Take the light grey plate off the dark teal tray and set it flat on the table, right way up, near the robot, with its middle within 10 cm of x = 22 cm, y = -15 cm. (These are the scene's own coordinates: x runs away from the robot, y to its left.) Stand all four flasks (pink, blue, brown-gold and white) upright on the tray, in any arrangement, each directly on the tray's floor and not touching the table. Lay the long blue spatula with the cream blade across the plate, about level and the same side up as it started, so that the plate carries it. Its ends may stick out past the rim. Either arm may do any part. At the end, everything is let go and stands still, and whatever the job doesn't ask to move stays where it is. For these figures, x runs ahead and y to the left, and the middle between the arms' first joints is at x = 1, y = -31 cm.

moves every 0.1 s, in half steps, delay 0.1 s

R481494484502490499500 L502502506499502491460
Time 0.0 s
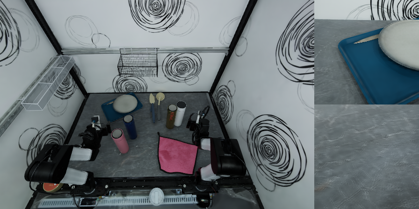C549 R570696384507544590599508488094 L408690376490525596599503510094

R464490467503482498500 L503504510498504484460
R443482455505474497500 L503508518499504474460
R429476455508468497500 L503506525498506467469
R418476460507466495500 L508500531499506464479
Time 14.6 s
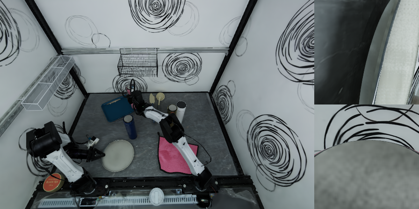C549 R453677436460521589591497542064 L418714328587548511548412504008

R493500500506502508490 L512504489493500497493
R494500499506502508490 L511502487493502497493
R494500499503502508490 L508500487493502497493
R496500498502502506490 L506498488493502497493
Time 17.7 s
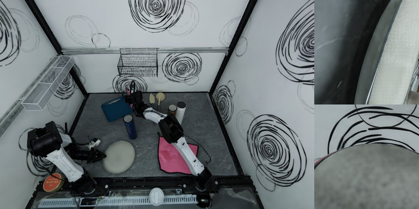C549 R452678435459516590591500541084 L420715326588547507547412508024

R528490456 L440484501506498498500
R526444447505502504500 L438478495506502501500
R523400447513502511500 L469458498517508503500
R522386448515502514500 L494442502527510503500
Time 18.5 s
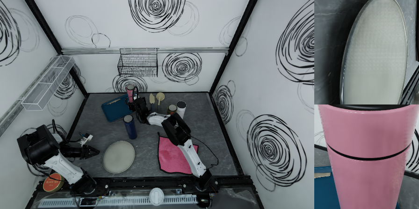C549 R460682421459526588590498543084 L413703330585549518552415486024

R568502489471514491500 L544442538553500509500
R570510485467518489500 L541444544555498512500
R565512478466518490500 L538446547555496512500
R562514473465520488500 L536448551555496512500
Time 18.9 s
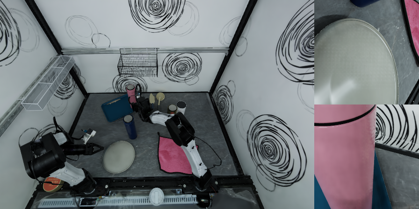C549 R467686419464538585592499539084 L420696333583550526556424467024

R567516474465522488500 L534448552554494513500
R573514475465522488500 L533446553554496513500
R575510478465524488500 L531444554553494516500
R575502481467524489500 L531442557553494516500
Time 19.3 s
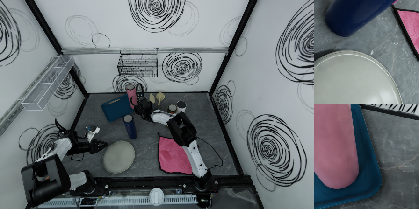C549 R475695415474558577595500532084 L429688337578549538562442448024

R570496482469522490500 L532440558553494519500
R569494480470522492500 L527440562552494522500
R568496479468522493500 L525440563552490525500
R567496477468522493500 L522440563553488526500
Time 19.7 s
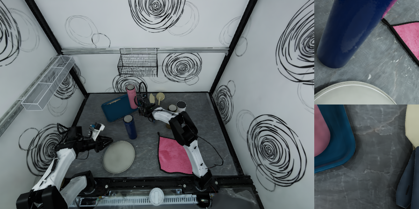C549 R482700412483570569597500524084 L436682340576547545564458436024

R548488481477516495500 L509452555543486519500
R542492480478514496500 L505450555543484519500
R539498479478512496500 L504454551540484518500
R541502481478512496500 L511450546541488520500
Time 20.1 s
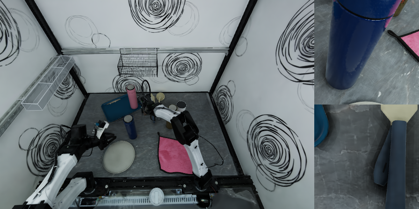C549 R488701410490579560599500517084 L441677344571548552568476431024

R537500486480510497500 L504452544538488515500
R532504490483508497500 L499456547535486512500
R526508491485506496500 L501454546533488508500
R521510492488506496500 L504454544532490507500
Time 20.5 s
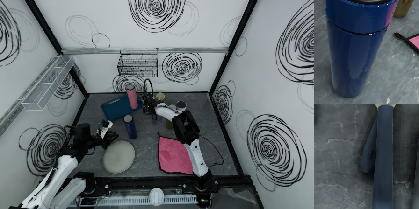C549 R491701409491583556599501514084 L443676345567549556570485430024

R521514495488506496500 L506454543532490507500
R523514494488506496500 L506452543531490505500
R522512497489506495500 L507450544532492504500
R522508497490506497500 L503450542531492502500
